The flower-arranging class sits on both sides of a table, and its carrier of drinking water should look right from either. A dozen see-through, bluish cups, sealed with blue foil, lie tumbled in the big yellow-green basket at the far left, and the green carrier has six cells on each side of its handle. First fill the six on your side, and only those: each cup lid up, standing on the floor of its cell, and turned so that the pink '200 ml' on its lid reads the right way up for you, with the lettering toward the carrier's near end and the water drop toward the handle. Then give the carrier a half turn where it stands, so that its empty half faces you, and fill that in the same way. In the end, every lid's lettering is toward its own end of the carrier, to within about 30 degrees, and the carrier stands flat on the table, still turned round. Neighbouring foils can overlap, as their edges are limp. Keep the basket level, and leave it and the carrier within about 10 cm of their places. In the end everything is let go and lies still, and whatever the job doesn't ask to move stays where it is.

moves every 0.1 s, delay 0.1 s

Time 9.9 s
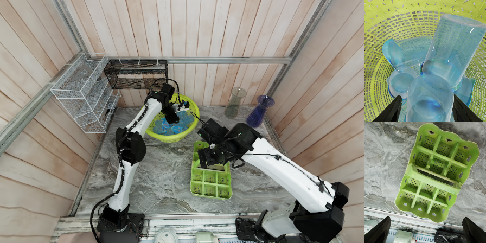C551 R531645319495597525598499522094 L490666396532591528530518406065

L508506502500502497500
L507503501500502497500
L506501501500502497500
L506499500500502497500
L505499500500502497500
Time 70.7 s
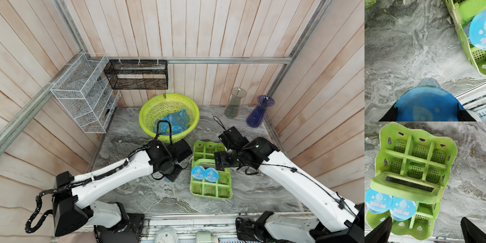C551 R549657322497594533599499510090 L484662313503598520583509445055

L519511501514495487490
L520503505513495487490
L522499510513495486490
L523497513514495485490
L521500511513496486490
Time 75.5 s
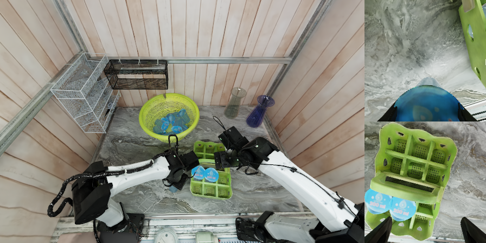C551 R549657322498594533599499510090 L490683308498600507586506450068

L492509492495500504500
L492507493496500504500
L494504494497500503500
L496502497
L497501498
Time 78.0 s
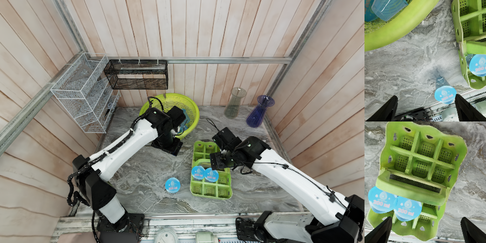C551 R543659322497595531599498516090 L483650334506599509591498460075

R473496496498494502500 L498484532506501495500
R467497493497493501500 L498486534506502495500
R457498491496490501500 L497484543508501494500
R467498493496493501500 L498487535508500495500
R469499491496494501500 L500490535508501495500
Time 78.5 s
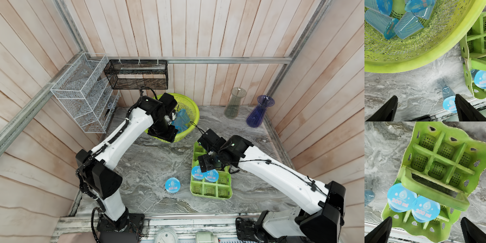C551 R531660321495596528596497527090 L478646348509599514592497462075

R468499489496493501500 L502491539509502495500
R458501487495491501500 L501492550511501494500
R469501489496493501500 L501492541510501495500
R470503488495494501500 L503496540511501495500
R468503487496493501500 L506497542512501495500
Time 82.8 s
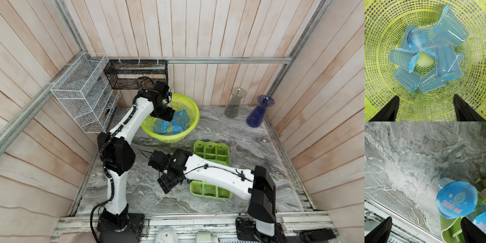C551 R490673306492599513577498563090 L476654387516593534594497466071

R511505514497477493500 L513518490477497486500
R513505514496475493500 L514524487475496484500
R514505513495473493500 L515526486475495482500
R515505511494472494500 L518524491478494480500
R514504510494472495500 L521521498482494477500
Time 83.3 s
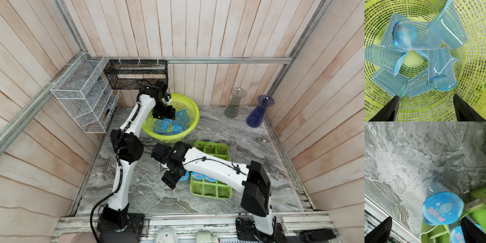C551 R493674312496600508557495582090 L479662389530594515594474475071

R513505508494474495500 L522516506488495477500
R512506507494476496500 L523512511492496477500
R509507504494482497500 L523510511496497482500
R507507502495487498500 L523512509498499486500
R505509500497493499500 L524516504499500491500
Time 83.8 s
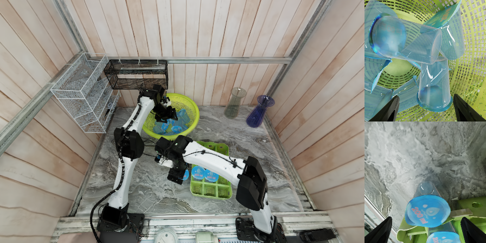C551 R496676316500600503532497595090 L484670393548587508587453487071

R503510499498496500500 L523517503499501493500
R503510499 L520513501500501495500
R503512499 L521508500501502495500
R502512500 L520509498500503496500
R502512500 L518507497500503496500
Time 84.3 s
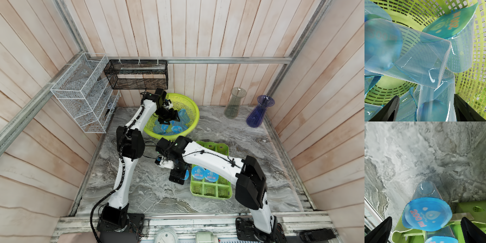C551 R497678316501600502527498596090 L487676395552585509585449489071

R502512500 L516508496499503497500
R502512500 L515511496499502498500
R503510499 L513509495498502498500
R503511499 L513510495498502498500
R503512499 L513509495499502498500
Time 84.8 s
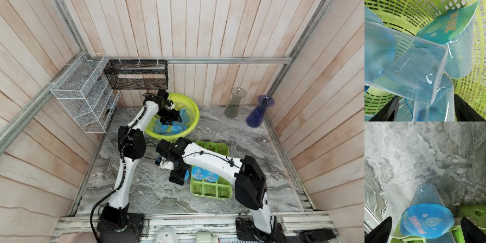C551 R497681316501600502527498596090 L490678396553584509585448489071

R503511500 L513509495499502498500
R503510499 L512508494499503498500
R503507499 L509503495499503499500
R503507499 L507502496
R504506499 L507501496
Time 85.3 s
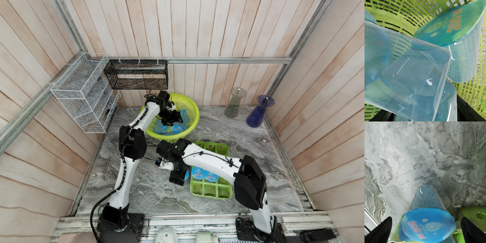C551 R497682316500600502527498596090 L491681396553584509584448489071

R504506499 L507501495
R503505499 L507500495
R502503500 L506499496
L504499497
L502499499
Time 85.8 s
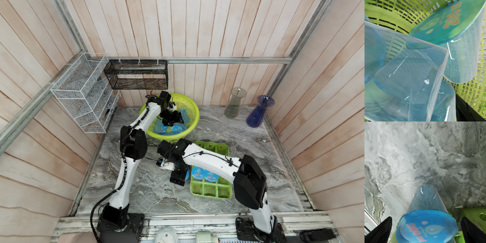C551 R498683316501600501527499596090 L493681395553584508584448488071

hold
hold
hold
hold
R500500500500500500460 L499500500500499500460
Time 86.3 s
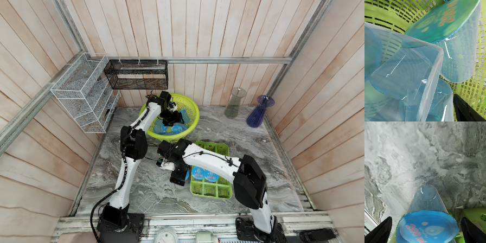C551 R498684316500600500527500596090 L494681395554584507584447487071

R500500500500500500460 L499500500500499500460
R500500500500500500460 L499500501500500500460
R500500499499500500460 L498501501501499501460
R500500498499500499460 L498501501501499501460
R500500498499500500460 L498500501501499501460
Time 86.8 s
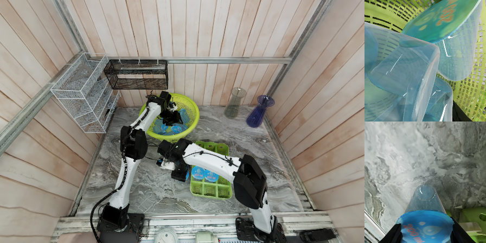C551 R498684317500600501528499596057 L494681394555583507583446488049

R499500499500500500460 L498500501
R499494500 L497496500
R499489500 L497493499
R498475500500501502490 L496483497
R496461500500501505490 L495474494
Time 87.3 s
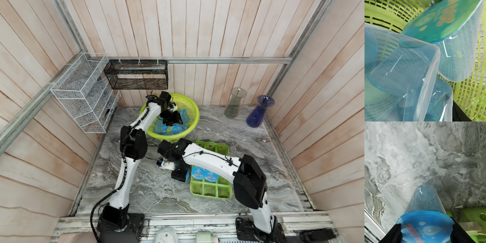C551 R498683316501600500528500596057 L494681395555583507583446487048

R496445497501503510490 L494461490
R498436493502504514490 L493449487
R507433485502504515490 L494445486
R511431482503505515490 L494445486
R513440482503505513490 L496449488503500498490
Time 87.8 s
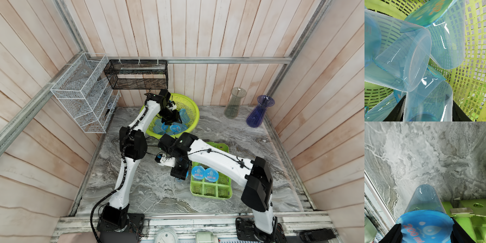C551 R497668314490600499528504596057 L492675392553585505585448489048

R521455478501506508490 L497456490503500497490
R528466475500506503490 L499462493503500497490
R531471475500506501490 L499466493503501497490
R536473477502506500490 L500468495504501497490
R539476479503507498490 L501472497504501497490
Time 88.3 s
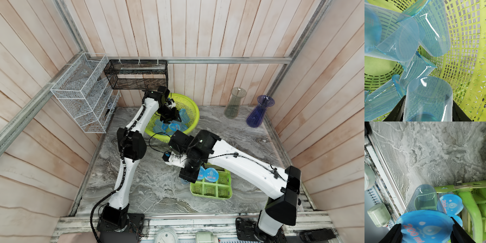C551 R506655306484599499533506594057 L491669389552585504585448490048

R541480481503507496490 L501474497504500497490
R544486486504508494490 L501474498504501497490
R547492490505508493490 L502474498504501497490
R549495493505508492490 L502474499504500497490
R550499498505509493490 L502480499504500497490
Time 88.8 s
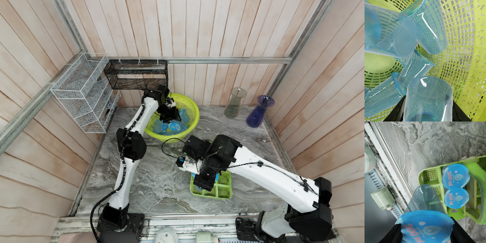C551 R521652299491600499538504592057 L491666389553585505585448489048

R549503502504509494490 L501487498
R546505503504509494490 L501492498
R531501503504506496490 L502497501
R524502502504504498490 L502502501
R522503502503503499490 L502503501
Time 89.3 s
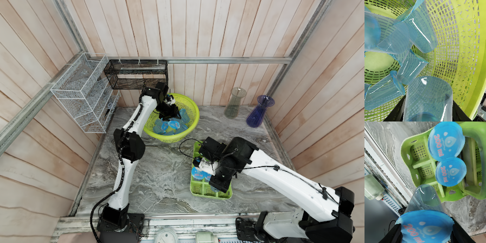C551 R536655299499600499548501588057 L491662388554584508584447487048

R523504502503502499490 L501502500
R518502503504502500490
R514500503504501501490 L501502500
R512499503504501501490
R510499504504500501490
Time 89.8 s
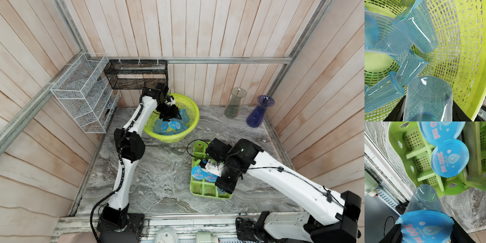C551 R543659298502600497551502586057 L492663388554584507584447487048

R509499503504500502490
R509500502504500502490
R509500502504500502490
R507498502504500502490
R504496503504500502490
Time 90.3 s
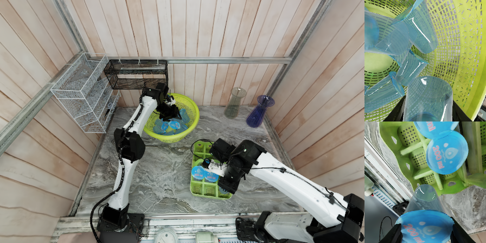C551 R546661299502600497552502585057 L492663388554584507584447488048

R502495503504500501490
R502494502504500501490
R502494502504500501490
R502494502504500501490
R502495502504500501490
R501496501
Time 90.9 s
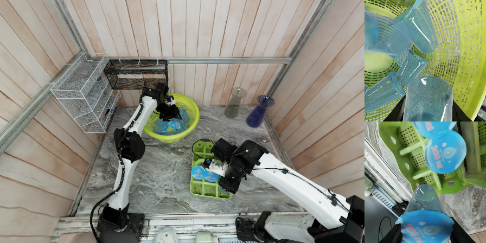C551 R546661299500600498552501585057 L492663388554584507584447488048

R501498501
hold
hold
hold
hold
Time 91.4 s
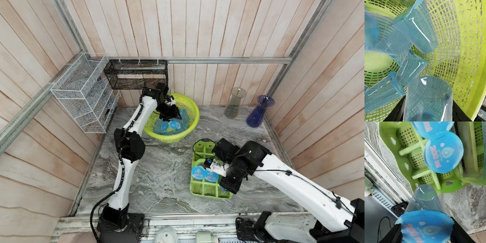C551 R547660299500600500552500585057 L492663388554584507584447488048

hold
R500501500
R500501501
R501503501
R501505502
R501509502
R501511503
R501513503
R500514503
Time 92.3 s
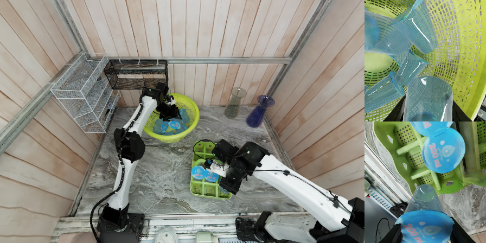C551 R548662299501600499552500585057 L492662388555584507584447488048

R500513502
R500512501
R500510500
R501509500
R500508500
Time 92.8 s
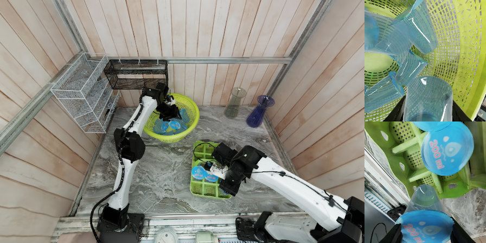C551 R548668298501600499552500585057 L492662388555584507584447488048

R500509500
R499511501
R499514502
R498517503
R498518503
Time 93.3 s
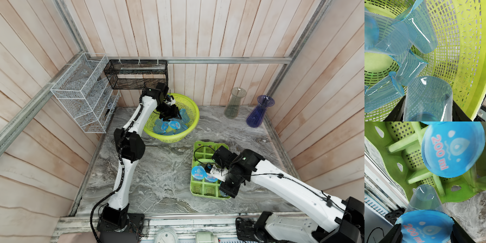C551 R549672298501600499552500585057 L492662388555583507584447488048

R498516503
R497514504
R497512504
R498511504
R499511503
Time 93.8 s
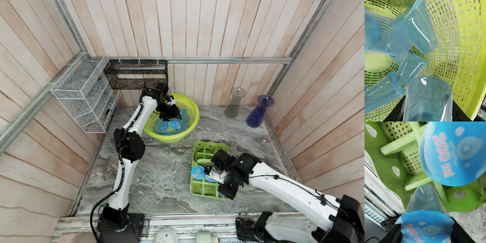C551 R549678298500600500552500585057 L492662388555583507584447488048

R499510502
R499510502
R499510502
R499508502
R499506501
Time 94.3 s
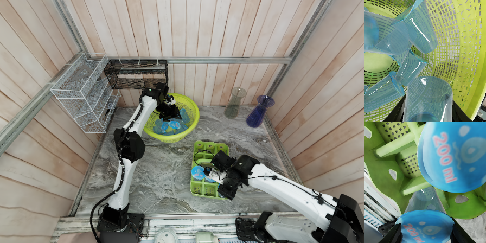C551 R549680298500600500552500585057 L492662388555583507584447488048

R500505501
R500504500
R500504500
R500504500
R500504500
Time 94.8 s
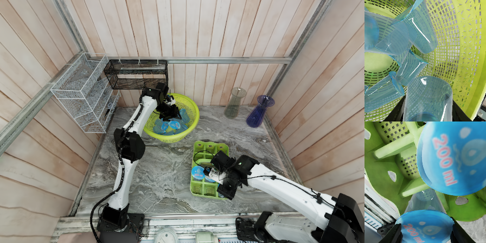C551 R548681298500600501552500585057 L492662388555583507584447488048

R500502500
hold
hold
hold
R500500500500499500514 L500495498
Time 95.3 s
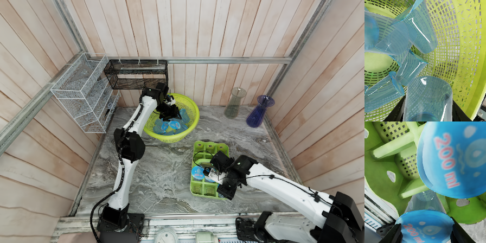C551 R548682298500600500552500586057 L492662388555583507584447488048

R500500500500500500512 L500489495499499499490
R500495500500500500510 L501477489498496498490
R500491499 L502468483496494498490
R500490500 L502470483496495498490
R498477500 L507464474494494497490
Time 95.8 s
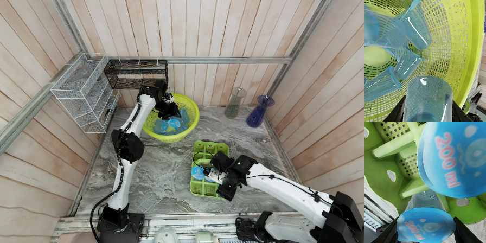C551 R548682298500600500552500586068 L491655386555583510583445491048

R497466500502500502500 L511462465491492496490
R495464503505499503500 L517466459488492496490
R496468503507499503500 L521471458488492496490
R496475502507499503500 L522482462486493497490
R493480506510498504500 L525497464483493499490
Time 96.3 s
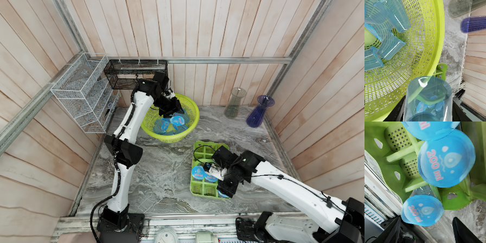C551 R547672301497600505551498586068 L496637374559580511581441500048

R490483511514498505500 L528505466482493500490
R487485515516498506500 L528508467483494500490
R485485519518498508506 L527514466482494502490
R484487521519498508506 L526519467482494503490
R484488520518498508500 L525523471483494503490
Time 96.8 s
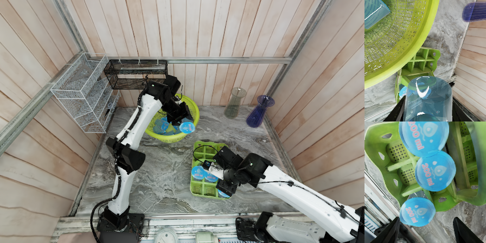C551 R544667304491598519549488586071 L507636360559581500580442515048

R482486522520498509500 L522531473483495505490
R480484524522497510500 L519535475484495506490
R482485521519498509500 L514529482488496505490
R480481523521497509500 L509525487491497505490
R477478526524497510500 L506520491494498504490
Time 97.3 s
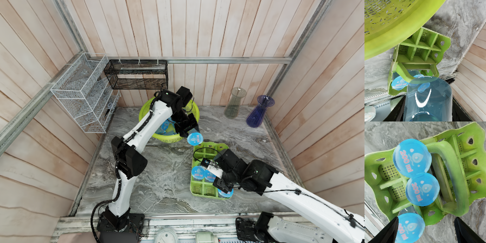C551 R539665310482591537548475584073 L514646350553584487583452529048

R475475528527497511507 L503516494496498503490
R475471529529498513507 L502513496497499502490
R474467531530498514506 L502510498
R474464530530498514500 L501508499
R473461529531499515500 L501508499
